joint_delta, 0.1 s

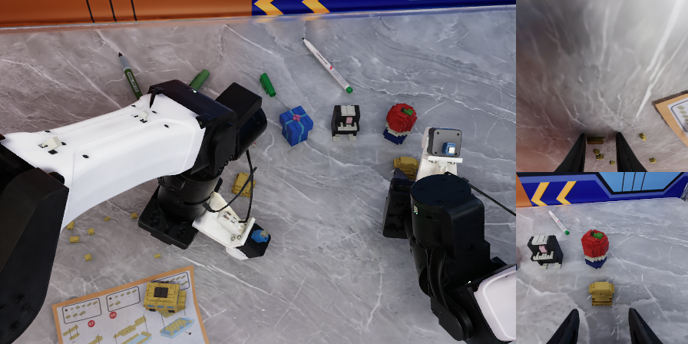R joints 25 104 29 46 26 13, 397 -208 51, 90 -8 -42, -8 -100 1, 46. L joints -36 125 93 -62 -14 77, 344 114 16, 8 25 -96, -92 38 3, 29. Camera -13 17 703, 54 -2 -84, -1 -100 2

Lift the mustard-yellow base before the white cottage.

R500500500500500500501 L506489534460516489501
